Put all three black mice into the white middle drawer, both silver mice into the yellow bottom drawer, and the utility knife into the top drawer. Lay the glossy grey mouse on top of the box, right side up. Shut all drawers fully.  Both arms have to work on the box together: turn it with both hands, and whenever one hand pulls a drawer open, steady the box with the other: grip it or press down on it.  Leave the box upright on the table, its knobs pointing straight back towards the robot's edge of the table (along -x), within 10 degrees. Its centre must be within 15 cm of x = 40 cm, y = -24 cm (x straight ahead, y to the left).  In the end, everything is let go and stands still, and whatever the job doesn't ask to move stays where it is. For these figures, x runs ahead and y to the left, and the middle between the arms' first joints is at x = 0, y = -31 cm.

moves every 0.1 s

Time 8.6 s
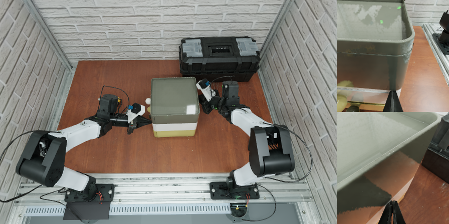C559 R531693385435550557566500575000 L480692353594533509510497401000

R493498497500497502500 L502495500
R494498496500497502500 L501496501
R494499496500497502500 L500496502
R495499496 L500496502
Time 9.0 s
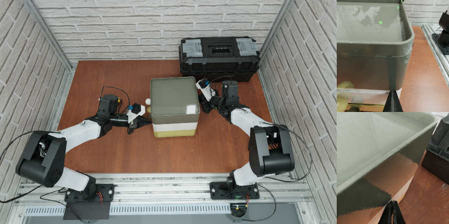C559 R531693386434549557566501575000 L480692352594532509510498401000

R495499496 L500497502
R496500496 L500497501
R496500496 L500498501
R496500496 L500498501
R497501496 L500498501
R497501496 L500498501
R497501496 L500498501
R498501497 L500498501
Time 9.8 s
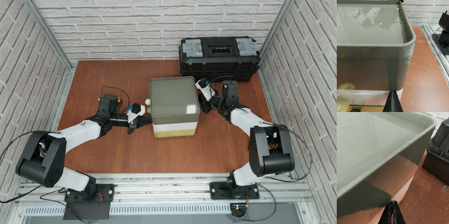C559 R530692386433548557565500576000 L480691352594532509510498400000

R498502497 L500498501
R498502497
R499502497
R499502497
R499502497
R499502497
R499502497
R508502500498502500500 L493500507500497500500
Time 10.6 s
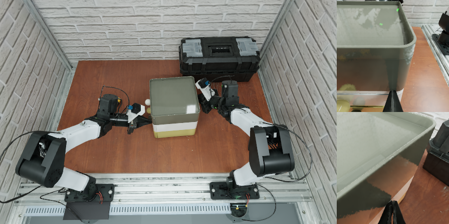C559 R530692386433548556564501576000 L480691352594532509510499400000

R517502504498505500500 L486499514500494500500
R531502497499504500500 L475499522500494500500
R547502492499505499500 L464502527498494501500
R553504473501505499500 L463507539495497502500
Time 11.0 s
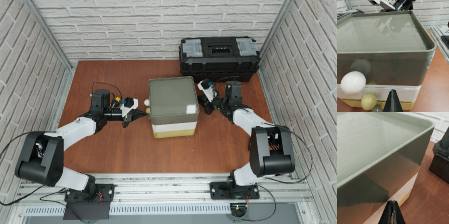C559 R530691383426544551559505581000 L474686359595528516515506401000

R553505456502505497500 L467516545491500503500
R538508442502503497500 L477524551488503503500
R525508439502502496500 L484526550487504503500
R510511439501502496500 L496523549487504502500
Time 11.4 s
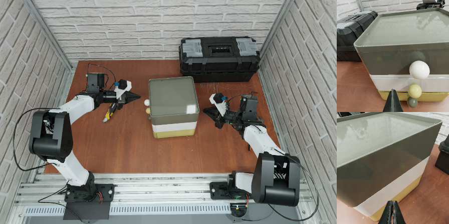C559 R538687362420536548552504585000 L466684384594528518515511402000

R501514441500503496500 L503522549486504502500
R488516450499503497500 L515522546485503502500
R478517459498503497500 L525524544484503502500
R468518481497504498500 L539528529484503502500
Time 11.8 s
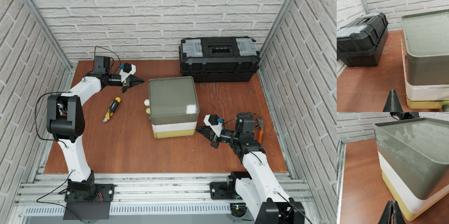C559 R529687341412530538540501592000 L469682402595527515512514402000

R466517504497508498500 L549532517483502502500
R478515531499516496500 L542535502482500503500
R490513548500523495500 L531535499484497504500
R506506552504527495500 L513533501487495505500
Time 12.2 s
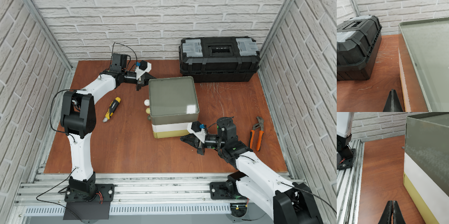C559 R512692333407531521525508596000 L487683404596526507504509401000

R515502547505527495500 L500532505488494505500
R520497541507525496500 L494534505488494506500
R521501537505523495500 L493535503487495506500
R521503534504522495500 L493536502487495506500
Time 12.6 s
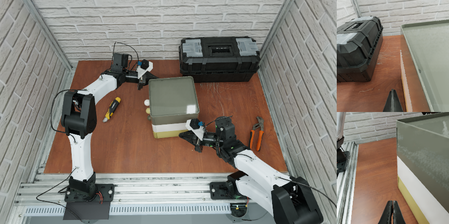C559 R511691336408529526529506595000 L488683405596526508506509401000

R521504533504521494500 L493536502487495506500
R519505529503519494500 L494533501488496505500
R516506525502517495500 L494525499490497504500
R513506520502513495500 L496515498494499502500
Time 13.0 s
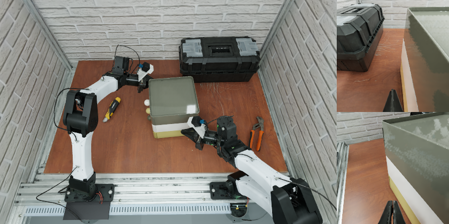C559 R514691341411530535538504592000 L486691405595531509509500400000

R510505515502511496500 L498505498
R508505511501508496500
R505504507501506497500 L501498499
R503503504500503498500 L501498499
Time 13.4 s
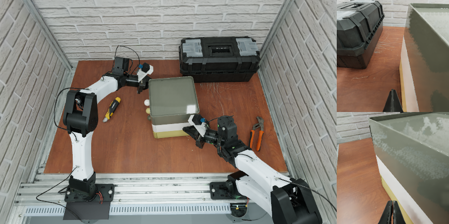C559 R516691344415532542545502589000 L486692405594532509510498401000

R502503502 L501498499
R500502500 L501498499
L501498499
R500502499 L501498499
R499502499 L501498499
R499501499
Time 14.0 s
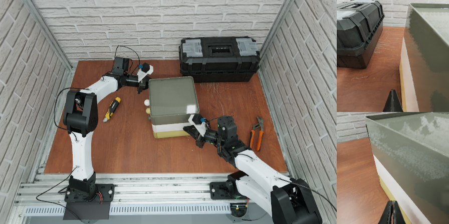C559 R516692344416532543546501589000 L486692405594532509510498401000

hold
L501498499
L501498500
L501498500
L501498500
R498498504 L501498495
R497497509 L501498491
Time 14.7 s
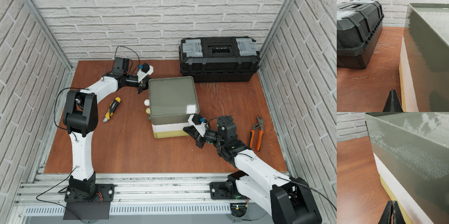C559 R516694344416534542546503589000 L486693405595532508509497400000

R497495513 L501497488
R496488517504500502500 L501490488
R500484518506501502500 L497481489504499499500
R503484519506501502500 L493475489505499499500
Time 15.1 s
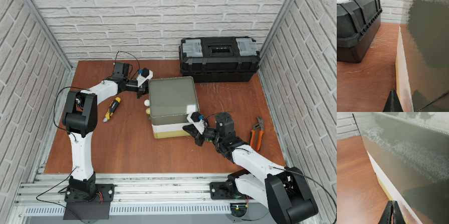C559 R516695348417536542546505588000 L485697401594533508510495401000

R509484523506502502500 L487476485504500499500
R512486526506502502500 L482477484504501499500
R515486535506504501500 L478480480504502499500
R518485544507507501500 L476480476504503498500
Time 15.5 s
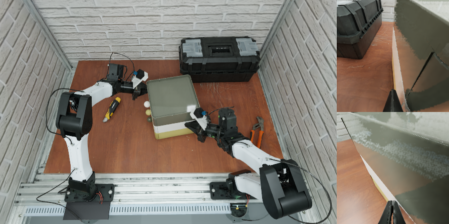C559 R519695352415535539545509589000 L478696399594533511513497401000

R517484551508509500500 L476481472503503498500
R515483555509510499500 L478482469502504498500
R510482557510509499500 L481483466501504498500
R507481558511509499500 L484484463500505497500
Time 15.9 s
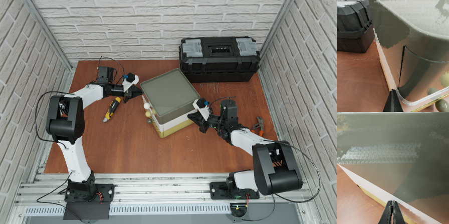C559 R522696364417537543549511586000 L468695394593534514515501401000

R503481559511509499500 L488484459499505497500
R500480559512510499500 L492484457498506496500
R497480558511510499500 L497484455498506496500
R494480554510509500500 L500484455498507495500
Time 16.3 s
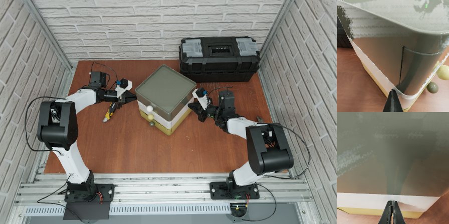C559 R523697379422537550557507582000 L462694385593535515515502401000

R492481540509507501500 L503485463497506495500
R488482533508505501500 L505485468498506495500
R486482528507504502500 L506486471498505496500
R484483528507503502500 L506486472498505496500
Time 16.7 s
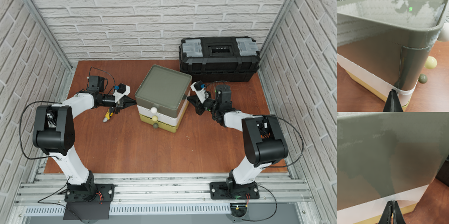C559 R522696388426537556561505579000 L462694379593534513514501401000

R484483525506502502500 L506486474498504496500
R486484518506501502500 L506486479498504496500
R486485515505500502500 L506487480498504496500
R485486513505500502500 L506487482499503497500
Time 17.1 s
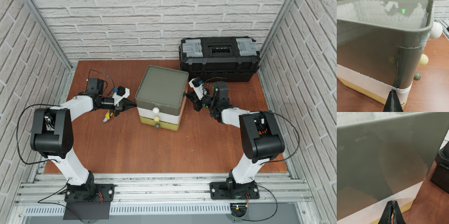C559 R521695392427537558563503577000 L462694375593533512513501401000

R484486514505500503500 L507487482499503497500
R484487513505500503500 L507487482499503497500
R484487513504500503500 L507488483499503497500
R485487511504500502500 L507488485499503497500
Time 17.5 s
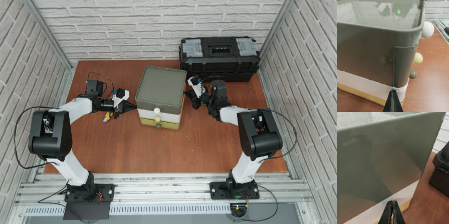C559 R519695395428537559565503576000 L462693373594533512512500401000

R486487508504499502500 L507488488499503498500
R487488505504498502500 L507488490499503498500
R487488504504498503500 L507488490499503498500
R487488504504498503500 L507489491498503498500
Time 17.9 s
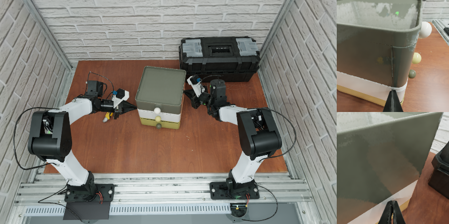C559 R519695396429537560565503576000 L462693372594533512512500401000

R488488504504498503500 L507488491499503498500
R488488503504498502500 L506489492499502498500
R490490501503497502500 L505490494
R492491499503497502500 L503493497
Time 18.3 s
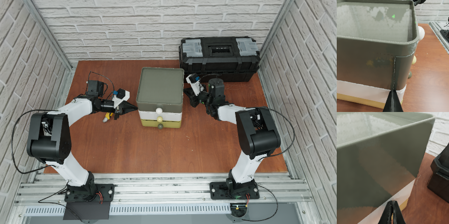C559 R518694397429535561566502575000 L463691370594532509511498401000

R493493498502497502500 L501497499
R494494497502497502500 L500499501
R495495497501497501500 L500499502
R495496497501497501500 L500499502
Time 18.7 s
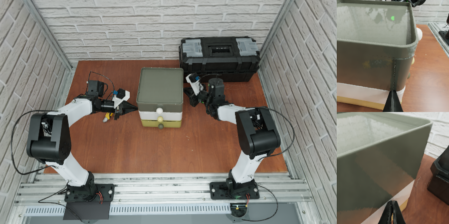C559 R517693398429534561566502575000 L463691369594532509510497401000

R496497497 L500499502
R496497497 L500499502
R496497497 L500499502
R496498497 L500499502
R496498497 L500499502
R496498497 L500499502
R496498497 L500499502
R497498497 L500499502
R497498497 L500499502
R497498497 L500499502
R497498497 L500499502
R497498497 L500499502
R497498497 L500499502
R506498501500500501500 L493499506502498500500
R514498505500502501500 L486499510502496500500
